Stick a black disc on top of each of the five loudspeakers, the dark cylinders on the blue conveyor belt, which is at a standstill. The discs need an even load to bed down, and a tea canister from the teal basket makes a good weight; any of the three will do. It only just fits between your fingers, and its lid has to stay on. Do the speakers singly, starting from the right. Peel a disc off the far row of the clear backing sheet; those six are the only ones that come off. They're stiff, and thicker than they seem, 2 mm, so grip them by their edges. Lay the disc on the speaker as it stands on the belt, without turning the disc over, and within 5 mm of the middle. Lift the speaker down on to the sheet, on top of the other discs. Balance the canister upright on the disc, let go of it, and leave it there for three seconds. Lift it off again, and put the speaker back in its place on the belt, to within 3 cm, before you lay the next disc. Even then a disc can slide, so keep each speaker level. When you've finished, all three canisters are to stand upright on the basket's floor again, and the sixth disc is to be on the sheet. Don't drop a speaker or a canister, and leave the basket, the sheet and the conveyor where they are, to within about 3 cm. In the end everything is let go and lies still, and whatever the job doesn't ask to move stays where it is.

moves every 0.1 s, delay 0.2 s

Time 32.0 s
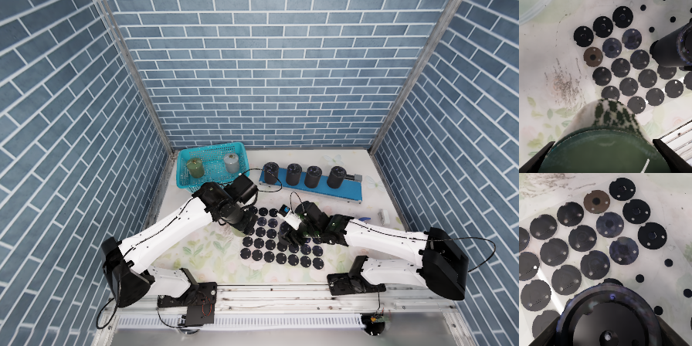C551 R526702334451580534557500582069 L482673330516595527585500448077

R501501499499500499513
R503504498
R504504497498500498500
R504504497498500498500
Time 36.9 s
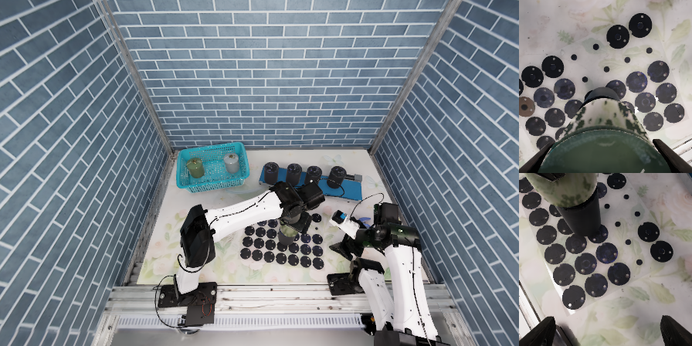C551 R567688320450579534557500582086 L528682333516595527585500448077

hold
hold
hold
hold
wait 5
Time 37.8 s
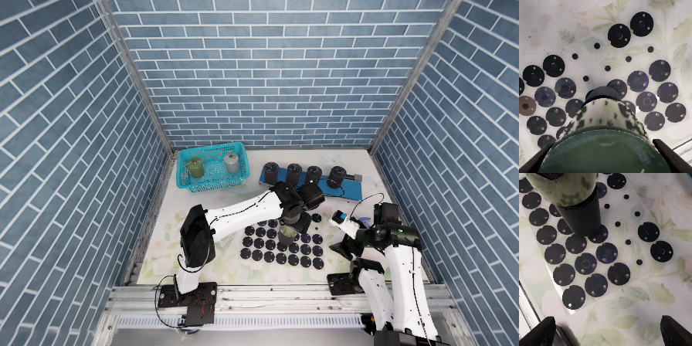C551 R567688320450579534557500582086 L528682333515595527585501448077

hold
L499503501
L498506501
L497508501
L499506501
L502502502501500497490
L503501503502500496490
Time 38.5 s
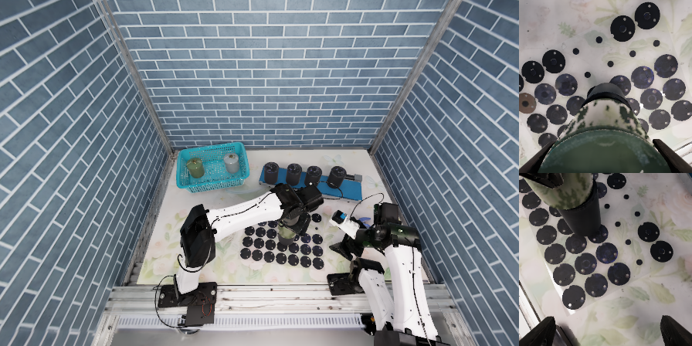C551 R567688320450579534557500582086 L526685332513596525585503447077

L501502501501500497490
L499502500
L498502499
L498502499
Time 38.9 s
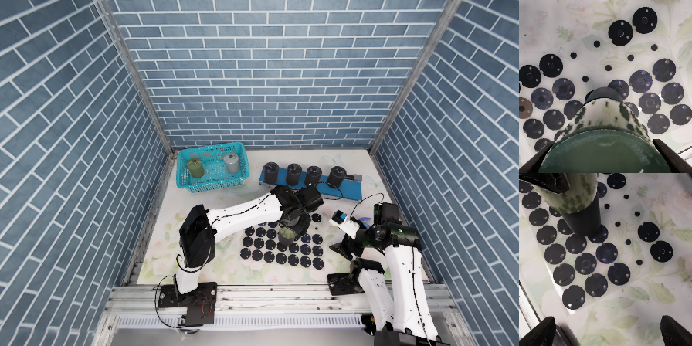C551 R567688320450580534557500582086 L527685333516595527585501447077

L497502499
L497502499
L497502499
L498501499
L498502499
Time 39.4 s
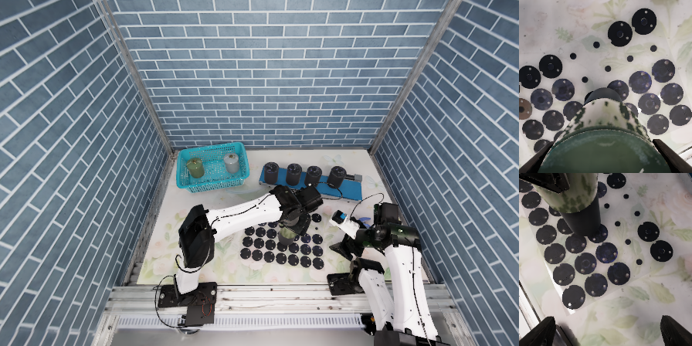C551 R567688320450580534557500582086 L527685333516595527585500447077

L498502499
L498502499
L498502499
L498502499
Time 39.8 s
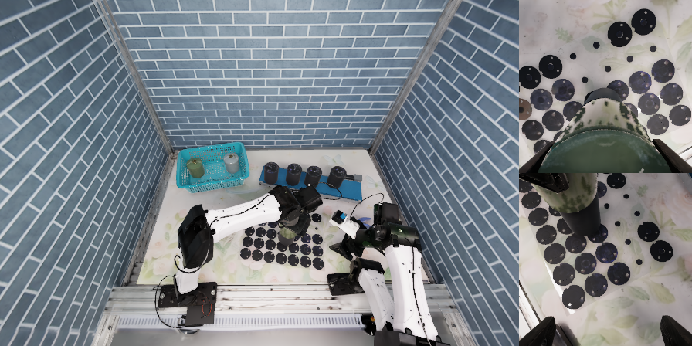C551 R567688320450580534557500582086 L527685333517595527585500447077

L498502499
L498501499499500501514
L498501499499500501513
L499501499500500501510
L501499499
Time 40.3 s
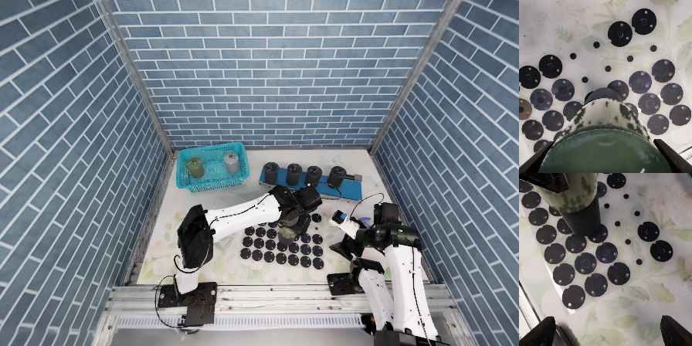C551 R567688320450580534557500582086 L527686333516595527585501448088

L502499499
L502499499
L502499499
L502499500
L502499500
L501498501
L501499501
L501499501
L501499501
L501498501
L501499501
L501499501
L501499501
L501499501
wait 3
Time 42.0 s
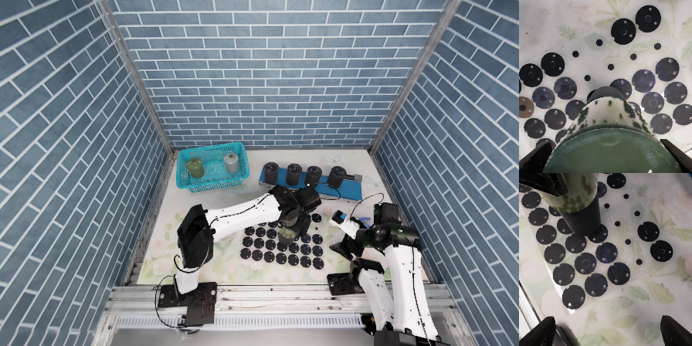C551 R567688320450580534557500582086 L526686333515595527585501448089

hold
hold
hold
hold
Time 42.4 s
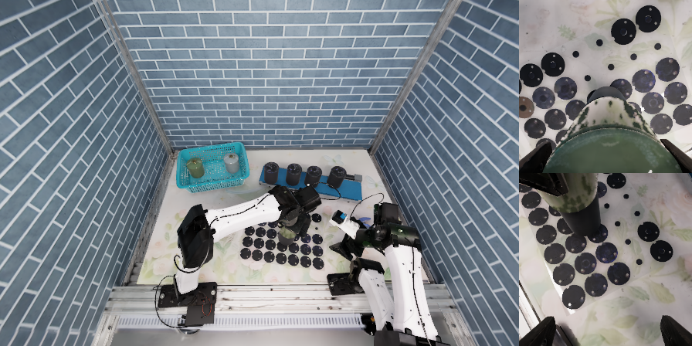C551 R567688320450580534557500582086 L526686333515595527585501448089

hold
hold
hold
hold
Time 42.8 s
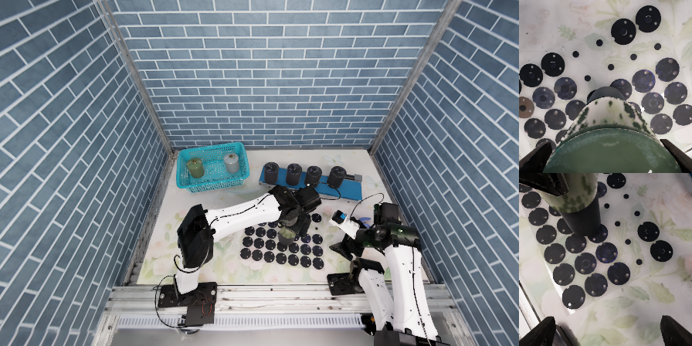C551 R567688320450580534557500582086 L526686333515595527585501448089

hold
hold
hold
hold
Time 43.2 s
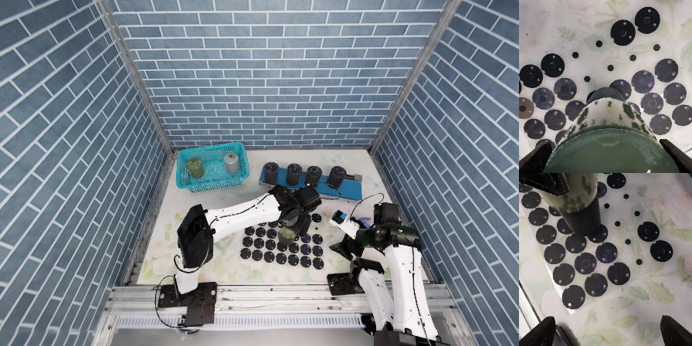C551 R567688320450580534557500582086 L526686334516595527585501448089

hold
hold
hold
hold
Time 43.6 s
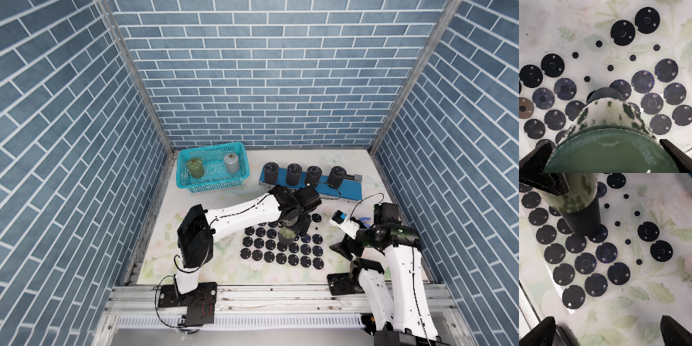C551 R567688320450580534557500582086 L526686334516595527585501448089

hold
hold
hold
hold
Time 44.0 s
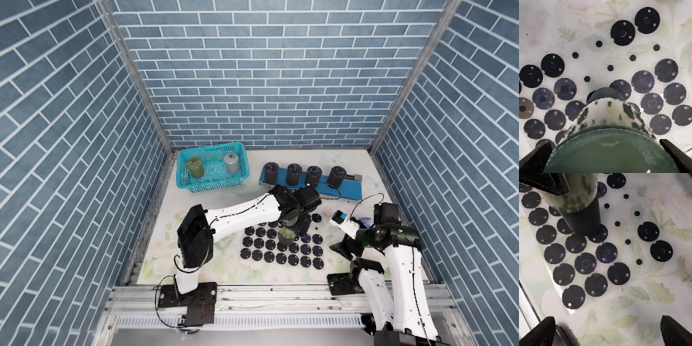C551 R567688320450580534557500582086 L526686334516595527585501448089

hold
hold
hold
hold
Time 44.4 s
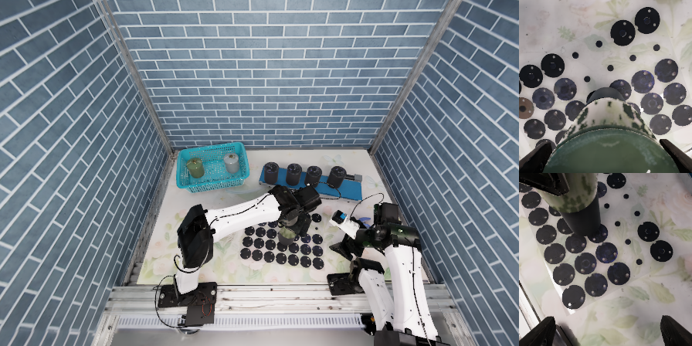C551 R567688320450580534557500582086 L526686334516595527585501448089

hold
hold
hold
L500500500499500500477
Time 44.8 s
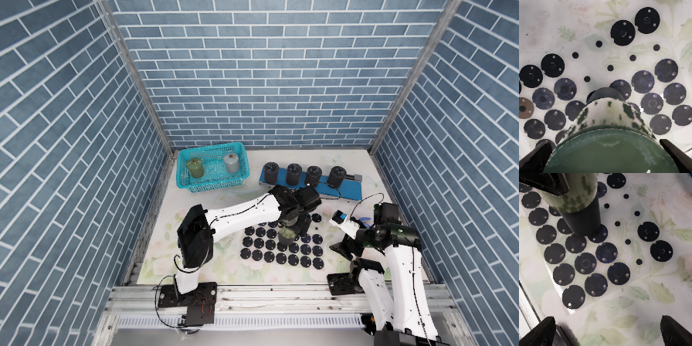C551 R567688320450580534557500582086 L526686334516595527585501448089

L500500500499500500477
L500500500499500500487
L500500499499500500489
L500500499499500500489
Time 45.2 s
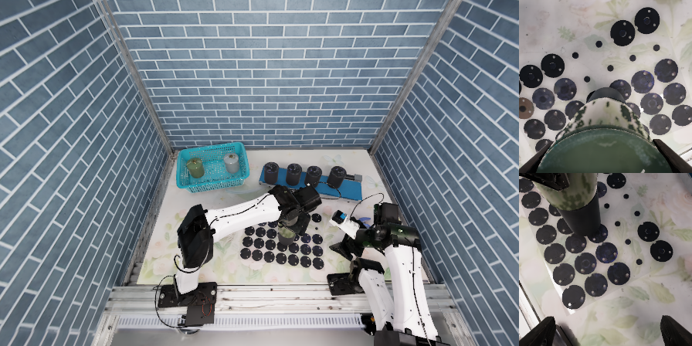C551 R567688320450580534557500582086 L527686334516595527585501448077

L501500499500500500489
L500494499500500498490
L499487499501500497490
L499476499
L500466499
L494459500501500498490
L486461499500500500490
R494500502 L469478495
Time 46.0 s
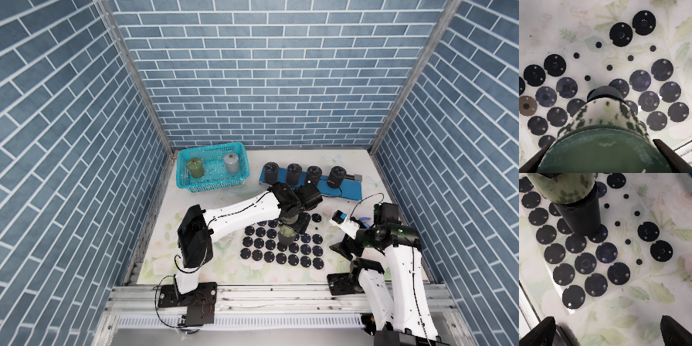C551 R567688320450580534557500582086 L527678334518594528585499448077

R488500505 L455489493499500503490
R486500507 L451493494
R486501511500504500500 L450490495
R486502515500507500500 L455488496502501497490
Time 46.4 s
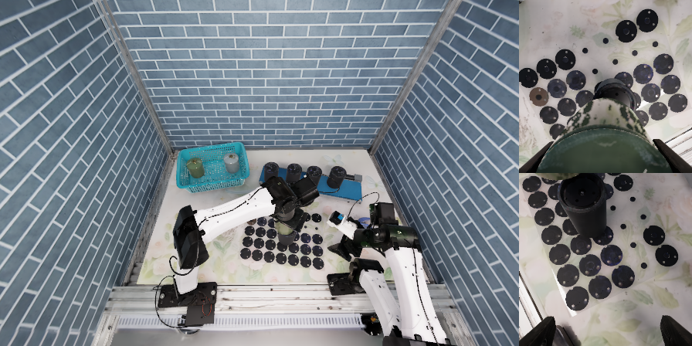C551 R563687319448580531552500586086 L517676332513596525586502449077

R485501516501507500500 L458491496502502496490
R483500519501509500500 L458493497503502496490
R480500522502509501500 L458495497503502496490
R478500522501509501500 L461495497503502496490
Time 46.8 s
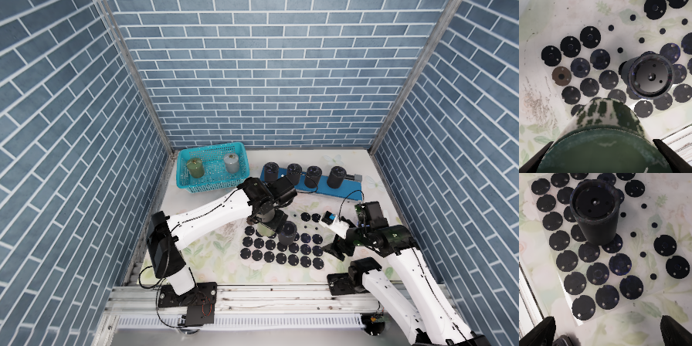C551 R558688320449581529551501586086 L502675331512596524586502449077

R472500526502509501500 L463496497503503496490
R465499528503509501500 L465497497503503496490
R470497526504508502500 L474497498503503497490
R467494528505509503500 L483497498503503497490
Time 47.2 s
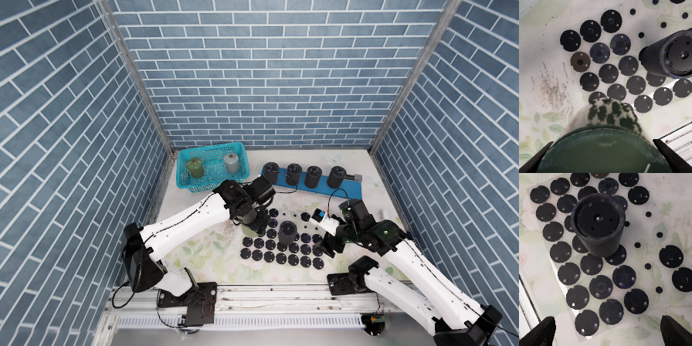C551 R549690322450583527550502586086 L489675329513596524586501450077

R463490530506509504500 L489498498503503497490
R457488529506506505500 L489500498502503497490
R458487529507506506500 L492498499502502497490
R464487527507506506500 L496497500503501497490
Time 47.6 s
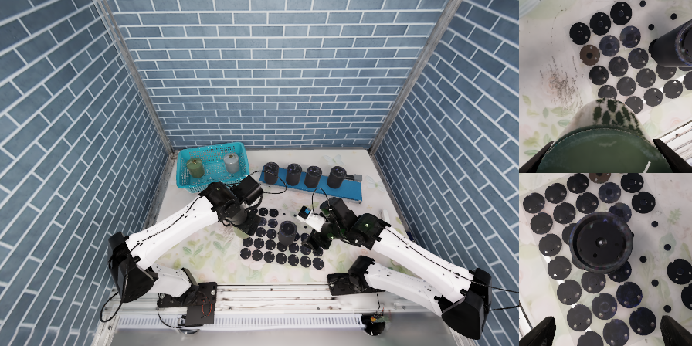C551 R540692326454585526553502585086 L483675329513596525586501449077

R469486523507505507500 L499497500502501497490
R472485521507504507500 L499498500502501497490
R476487519506503506500 L499498500502501497490
R479488516506503505500 L499497500503501497490
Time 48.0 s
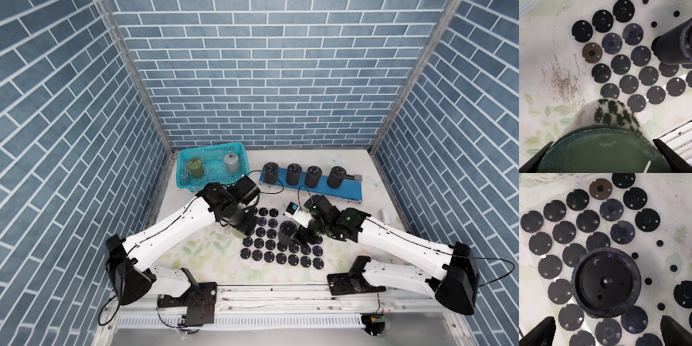C551 R532693330454584528555502584086 L483675329514596524586501448077

R481490514505503505500 L500497500502501498490
R483493513505502505500 L501498501
R485495512505502505500 L502499502
R485496512505502504500 L501500502
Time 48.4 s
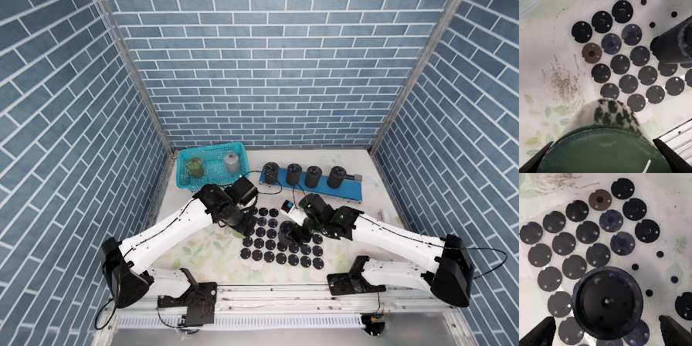C551 R529693332454584529555502583086 L482675328516595526585500448077

R487496510505502504500
R489496509504502503500
R491495509504502503500
R493495508503502503500
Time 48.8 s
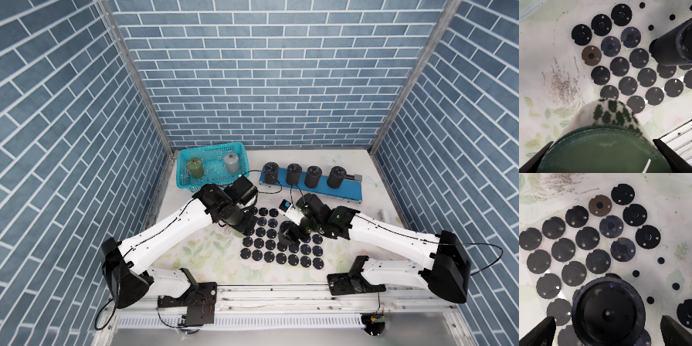C551 R527694333453583530555501583086 L482674329516595526585500447077

R493495507503501503500
R493495507503501503500
R494496506503501503500
R496496505502501502500
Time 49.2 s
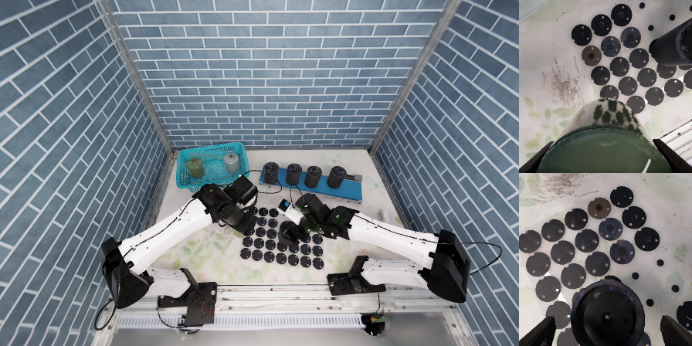C551 R526693334452582531556501583086 L482674329516595526585500447077

R497497503
hold
hold
hold
